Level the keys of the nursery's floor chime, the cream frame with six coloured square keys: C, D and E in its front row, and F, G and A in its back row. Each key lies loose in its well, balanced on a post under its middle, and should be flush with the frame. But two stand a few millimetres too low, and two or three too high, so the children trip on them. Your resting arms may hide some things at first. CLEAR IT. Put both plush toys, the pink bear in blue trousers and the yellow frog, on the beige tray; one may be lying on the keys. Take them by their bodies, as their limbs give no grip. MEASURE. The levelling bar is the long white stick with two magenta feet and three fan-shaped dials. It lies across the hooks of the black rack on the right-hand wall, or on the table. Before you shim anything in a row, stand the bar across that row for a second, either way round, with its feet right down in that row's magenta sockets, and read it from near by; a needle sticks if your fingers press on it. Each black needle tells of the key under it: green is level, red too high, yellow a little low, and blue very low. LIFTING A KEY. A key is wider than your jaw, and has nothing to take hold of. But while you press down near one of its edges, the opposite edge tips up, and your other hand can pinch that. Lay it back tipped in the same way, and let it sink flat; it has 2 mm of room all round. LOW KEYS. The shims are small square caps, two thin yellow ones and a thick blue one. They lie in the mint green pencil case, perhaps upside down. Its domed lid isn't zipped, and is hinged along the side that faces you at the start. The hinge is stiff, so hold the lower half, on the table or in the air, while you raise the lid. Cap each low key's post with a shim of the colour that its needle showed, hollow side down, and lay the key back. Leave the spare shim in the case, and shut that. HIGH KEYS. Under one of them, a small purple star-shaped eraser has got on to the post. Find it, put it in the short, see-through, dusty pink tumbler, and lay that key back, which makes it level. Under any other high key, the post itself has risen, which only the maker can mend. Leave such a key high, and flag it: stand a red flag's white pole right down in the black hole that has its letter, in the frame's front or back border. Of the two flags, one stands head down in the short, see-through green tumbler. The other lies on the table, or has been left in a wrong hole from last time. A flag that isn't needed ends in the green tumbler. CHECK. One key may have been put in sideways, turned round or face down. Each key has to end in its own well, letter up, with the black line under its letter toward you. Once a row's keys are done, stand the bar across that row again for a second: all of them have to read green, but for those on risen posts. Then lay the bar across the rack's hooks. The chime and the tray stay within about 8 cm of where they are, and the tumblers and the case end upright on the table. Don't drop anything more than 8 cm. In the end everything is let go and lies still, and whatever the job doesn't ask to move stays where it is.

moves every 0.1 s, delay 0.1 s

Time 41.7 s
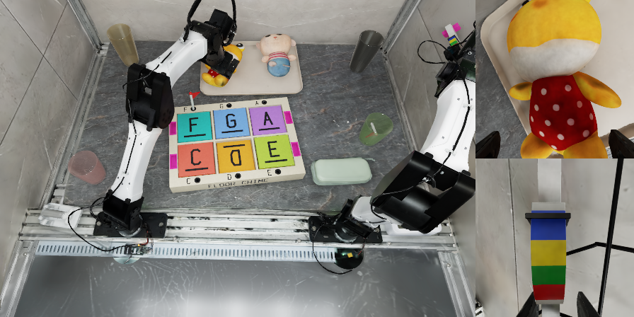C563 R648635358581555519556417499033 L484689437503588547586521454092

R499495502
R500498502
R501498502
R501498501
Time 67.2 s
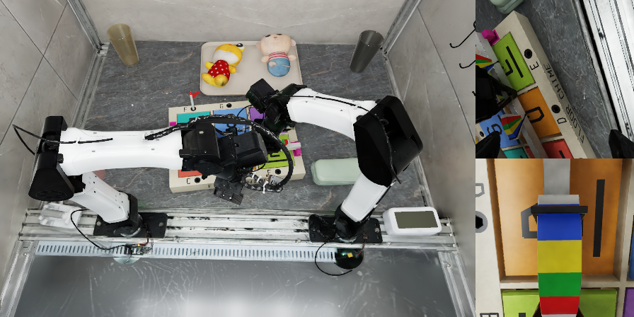C563 R515695354475597497489500599014 L506670324532592524465535413092

R497504502
R498505501
R498505501
R498504501
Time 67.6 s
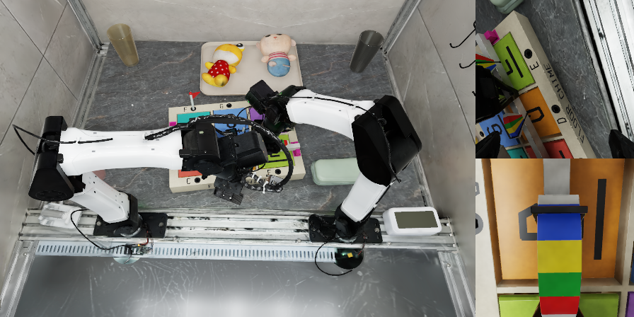C563 R515697354474597498489500599014 L506670324532592524465535413092

R498503501
R499502500
hold
hold
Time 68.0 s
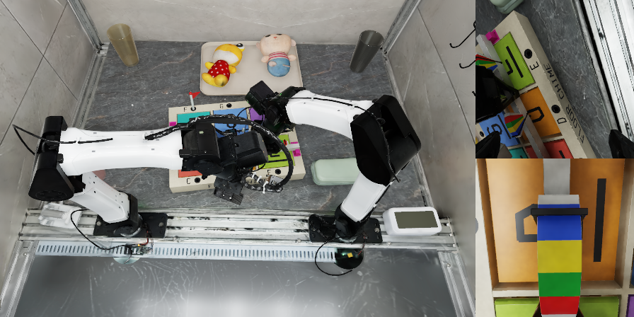C563 R515697355474597498489499599014 L506670324532592524465535413092

hold
hold
R500500499499500499514
R500500499499500499514
R500500500499500500512
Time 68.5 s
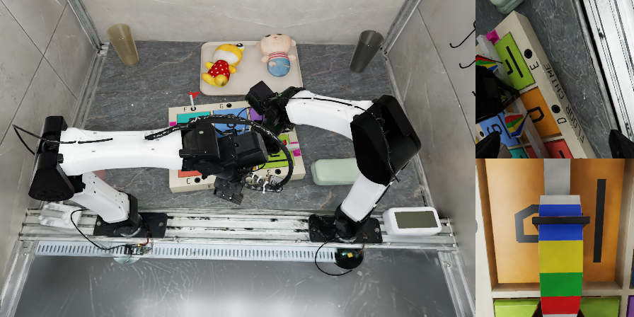C563 R515698355474597498489499599026 L506670324532592524465535413092

hold
hold
hold
hold
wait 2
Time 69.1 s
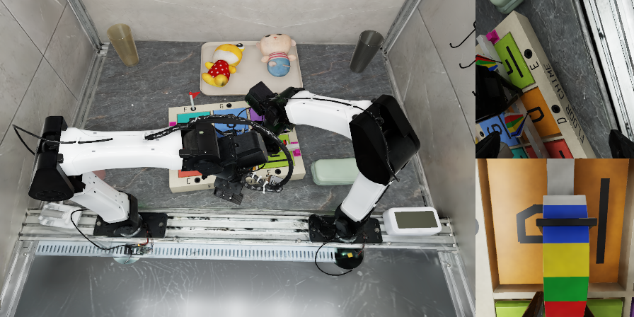C563 R515698354474597497489500599026 L506670324532592524465535413092

R499498501
R498498501
R498498501
R499499501
hold
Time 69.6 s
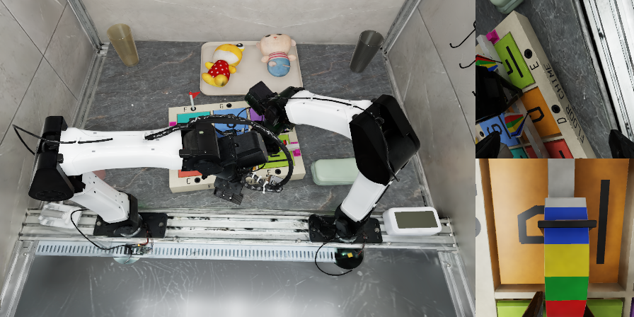C563 R514698354474597497489500599026 L506670324532592524465535413092

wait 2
R504484501
R509469502
R517454504499506500500
R527445505498513500500
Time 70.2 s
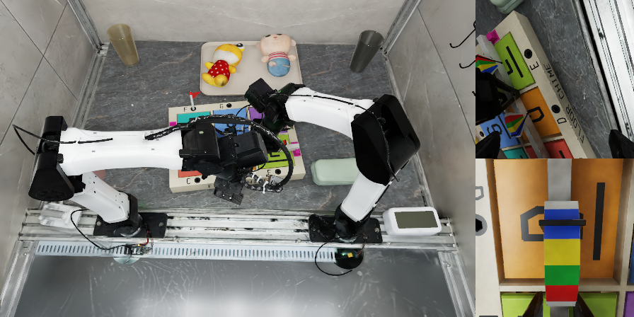C563 R515692356474597496490501600026 L506670324532592524465535413092

R536449505495525500500
R540457502491534499500
R542468501487540499500
R542473502486543499500
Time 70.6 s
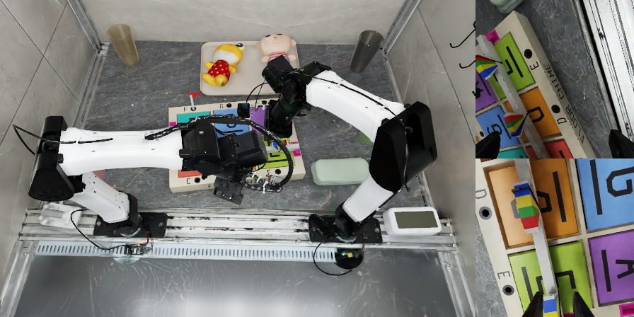C563 R525679359473596499519506598026 L506670324532592524465535413092

R541475503486545500500
R539474503487546501500
R538476503488546502500 L514494504498498497500
R537477503488546502500 L527488507496496495500
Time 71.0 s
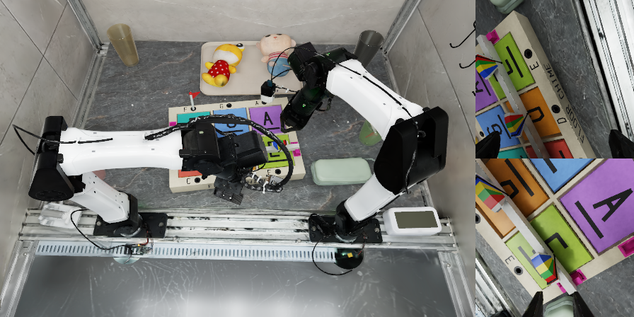C563 R538673363473596499560518578026 L506670324532592524465535413092

R537479504488546502500 L547483513493494491500
R536480505489546502500 L560482516490492487500
R536482505489546502500 L565489519489490486500
R536483504489546502500 L568495519488489485500
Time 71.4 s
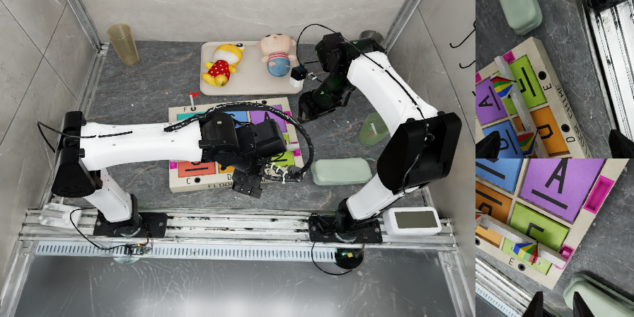C563 R550668366471596500588526540026 L522666327539590519473531409092

R536484505489546503500 L571501518488489484500
R536485505489546503500 L572505519487489483500
R536487505488546503500 L572508520487489482500
R535489506487545503500 L573509521488489481500
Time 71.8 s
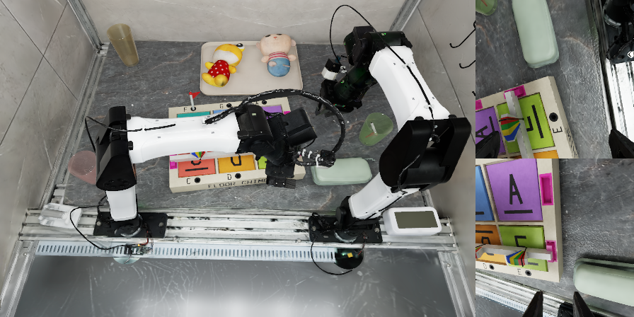C563 R562664369469595505595531493026 L542670331547587513485523404092

R535492507486545504500 L573511521488489481500
R535495507486545504500 L572513521489489481500
R535497506486546504500 L571518522489490482500
R535496506486546504500 L568522522489490482500
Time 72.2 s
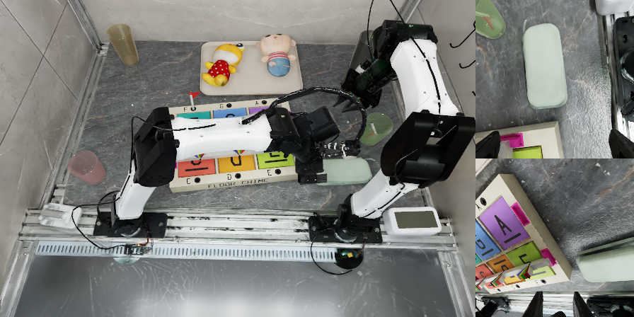C563 R574662372468594508580531448026 L562677335557582509496513401092

R535497507487546505500 L565527522490490483500
R536498508487546505500 L561532521490491483500
R536499507486546506500 L547530517492493486500
R535499507486546506500 L535528514495494488500
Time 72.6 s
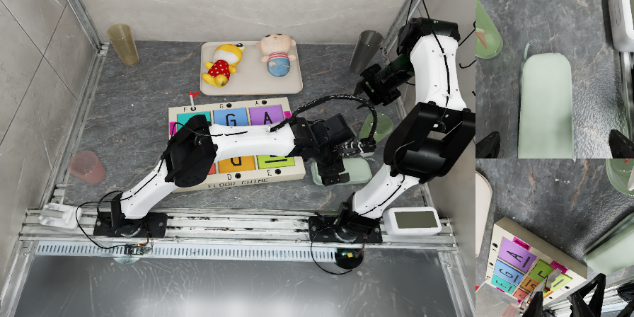C563 R586661376467594512546527415026 L579690339565576506505504400092

R535501507486546506500 L522513512497496490500
R535503506486546506500 L517500511499497491500
R536505507486546507500 L512495509499498493500
R536507507486546507500 L509498509499498495500
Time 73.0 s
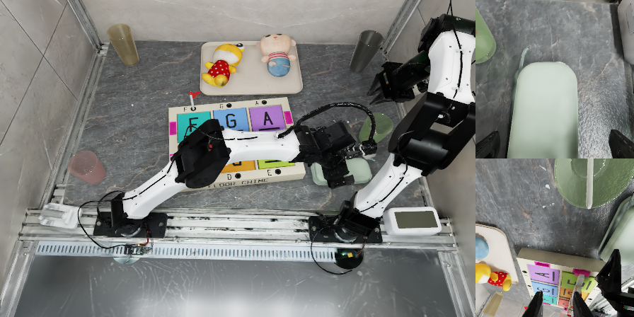C563 R597662379467593516501518402026 L582694340568573506508501400092

R536511507486546507500 L508499508499499496500
R536513507487546508500 L507499508499499496500
R532512507489541506500 L506500508500499497500
R529511508490537505500 L504501505
